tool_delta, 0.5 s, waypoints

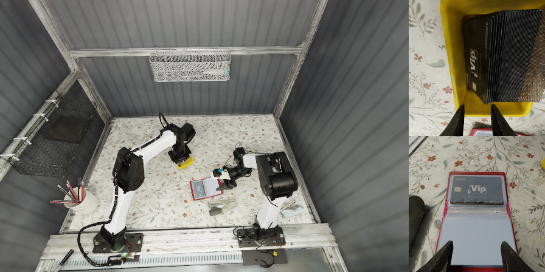R 54 862 383, -76 63 -17, -23 -2 97, 54. L -133 825 495, -2 100 2, 85 1 52, 32. Camera 886, -1 78 63, 100 1 0

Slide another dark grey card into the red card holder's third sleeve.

R491499500502498502501 L501499502501500500501
